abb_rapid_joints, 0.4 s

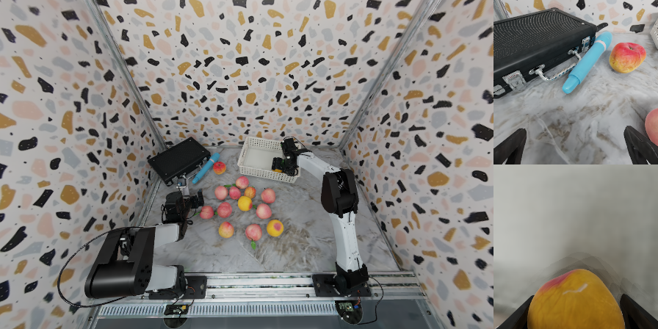R joints 17 137 112 -41 -2 28, 538 -141 39, 40 15 -91, -14 -97 -22, 81. L joints 2 84 18 41 1 -2, 365 316 81, 91 2 -42, 5 -100 5, 94. Camera -57 65 790, 64 -2 -77, -1 -100 2
T_ROB_R: MoveAbsJ [16.6,136.6,112.2,-40.6,-2.1,27.6], vmax, fine, tool0;
T_ROB_R: g_MoveTo 81.1;
T_ROB_L: MoveAbsJ [2.2,83.8,18.0,40.6,0.8,-2.0], vmax, fine, tool0;
T_ROB_L: g_MoveTo 94.4;

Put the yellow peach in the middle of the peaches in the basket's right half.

T_ROB_R: MoveAbsJ [17.2,130.6,122.5,-56.9,-1.3,25.5], vmax, fine, tool0;
T_ROB_R: g_MoveTo 80.0;
